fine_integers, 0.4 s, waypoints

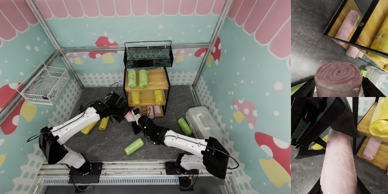R 236 -1 194, 62 64 -46, 63 -75 -20, 40. L 299 48 195, 42 -35 -84, 54 -65 54, 76. Camera -143 -94 893, 64 1 -77, 0 -100 -2
23611,-81,19358,-22261,-6609,-12314,4037,29866,4766,19473,24470,9196,3807,7583

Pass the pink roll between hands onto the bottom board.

20484,-3103,19688,-22441,-6468,-12409,0,27460,7379,23983,24605,9004,4284,7658
